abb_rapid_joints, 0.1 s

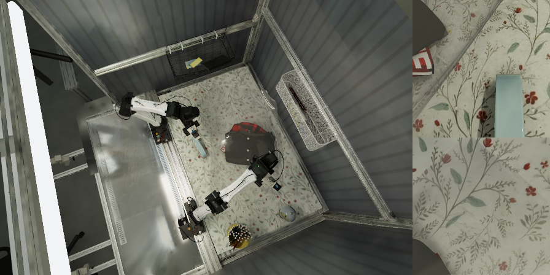R joints 15 118 123 -81 24 81, 439 -255 206, 30 -33 -89, -90 -39 -16, 67. L joints -26 55 40 -36 33 46, 191 110 160, 22 -72 -65, -98 -16 -15, 0. Camera 103 -252 1375, 11 27 -96, 93 -37 0
T_ROB_R: MoveAbsJ [15.0,118.3,122.7,-81.0,24.0,81.0], vmax, fine, tool0;
T_ROB_R: g_MoveTo 66.8;
T_ROB_L: MoveAbsJ [-26.4,55.1,40.4,-36.4,33.1,46.4], vmax, fine, tool0;
T_ROB_L: g_MoveTo 0.0;

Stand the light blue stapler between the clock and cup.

T_ROB_R: g_MoveTo 66.1;
T_ROB_L: MoveAbsJ [-26.0,54.7,39.6,-33.9,34.0,45.8], vmax, fine, tool0;
